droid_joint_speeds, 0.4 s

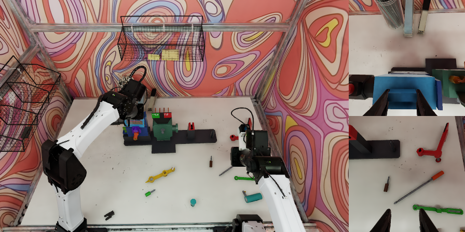R joints -1 53 51 -50 0 -1, 256 -309 183, 61 0 -79, -1 -100 -1, 38. L joints -29 113 112 -61 -20 -24, 448 124 209, 55 9 -83, 3 -100 -9, 36. Camera -129 -56 880, 64 0 -77, -1 -100 0

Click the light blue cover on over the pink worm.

[0.00, 0.00, 0.00, 0.00, 0.00, 0.00, 0.59, 0.03, -0.04, -0.12, 0.06, 0.04, 0.00, 0.75]
